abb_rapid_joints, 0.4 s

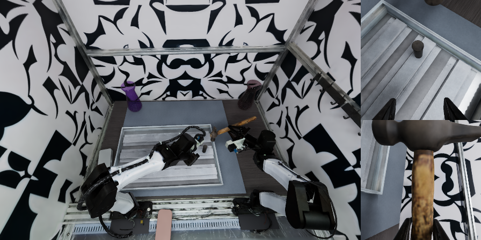R joints -5 69 24 33 -47 -91, 337 -209 199, 73 67 -14, 17 2 98, 25. L joints -53 84 58 -23 -1 1, 235 -9 139, 39 -51 -77, -80 -60 -1, 55. Camera -101 72 880, 60 -2 -80, -3 -100 0
T_ROB_R: MoveAbsJ [-5.1,69.1,24.5,33.4,-46.9,-91.4], vmax, fine, tool0;
T_ROB_R: g_MoveTo 25.1;
T_ROB_L: MoveAbsJ [-53.1,84.0,58.0,-23.1,-1.3,0.7], vmax, fine, tool0;
T_ROB_L: g_MoveTo 55.5;

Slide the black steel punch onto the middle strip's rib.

T_ROB_R: MoveAbsJ [-9.8,54.7,27.9,-0.5,-28.9,-75.4], vmax, fine, tool0;
T_ROB_R: g_MoveTo 0.0;
T_ROB_L: g_MoveTo 56.2;
